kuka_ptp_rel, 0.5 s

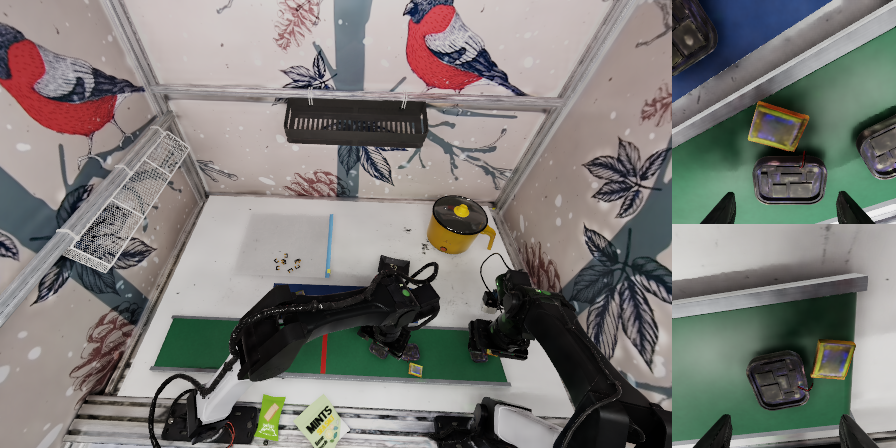R joints -10 69 44 -65 1 -2, 169 -338 74, -1 -1 -100, -15 -99 1, 64. L joints -65 126 105 -69 1 -36, 177 -83 60, -1 0 -100, -49 -87 0, 63. Camera -82 29 809, 66 2 -75, 4 -100 1

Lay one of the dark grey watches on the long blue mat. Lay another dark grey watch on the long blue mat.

R: PTP_REL {A1 -0.05, A2 0.39, A3 -0.59, A4 1.13, A5 -0.22, A6 19.63}
R: GRIP(64.0)
L: GRIP(63.7)
